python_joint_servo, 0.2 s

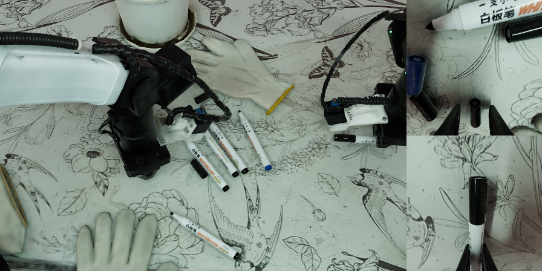R joints 4 103 62 -48 0 -86, 307 -279 23, 1 0 -100, 100 0 1, 12. L joints -40 103 60 -48 -1 22, 230 119 18, -1 1 -100, -87 -49 0, 32. Camera -108 -5 703, 51 4 -86, 7 -100 0
right.servo_j([0.071, 1.802, 1.081, -0.838, 0.004, -1.498])
right.gripper.move(0.012)
left.servo_j([-0.699, 1.790, 1.039, -0.832, -0.026, 0.379])
left.gripper.move(0.032)

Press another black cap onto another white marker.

right.servo_j([0.071, 1.838, 1.069, -0.807, 0.002, -1.499])
right.gripper.move(0.035)
left.servo_j([-0.698, 1.795, 0.988, -0.769, -0.024, 0.359])
